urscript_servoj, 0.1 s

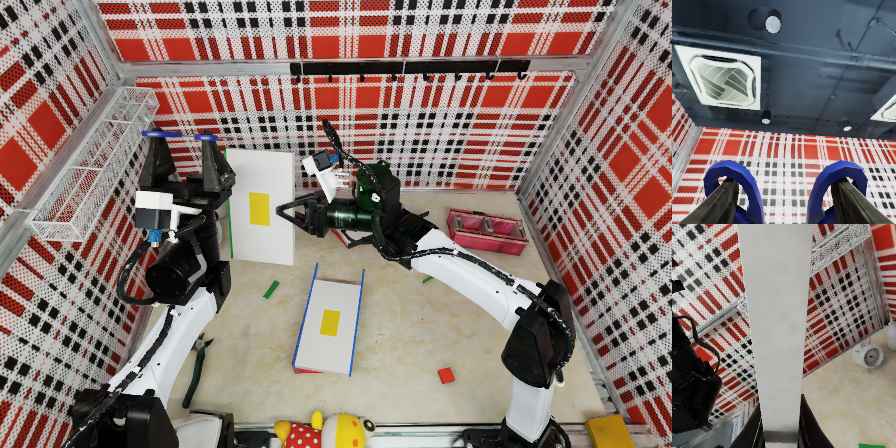R joints 44 109 101 3 -37 28, 343 156 383, 18 98 -7, 84 -18 -51, 16. L joints -7 73 56 83 0 0, 290 266 587, 40 -5 92, -13 -99 0, 65. Camera -112 57 890, 63 0 -77, -1 -100 -1
servoj([0.7658, 1.9034, 1.7549, 0.0555, -0.6432, 0.4862]) # right
rq_move(210) # right
servoj([-0.1174, 1.2671, 0.9853, 1.4492, 0.0040, -0.0008]) # left
rq_move(73) # left

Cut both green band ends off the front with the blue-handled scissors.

servoj([0.7615, 1.9038, 1.7587, 0.0576, -0.6551, 0.4882]) # right
rq_move(255) # right
servoj([-0.1164, 1.2675, 0.9853, 1.4491, 0.0040, -0.0008]) # left
rq_move(71) # left
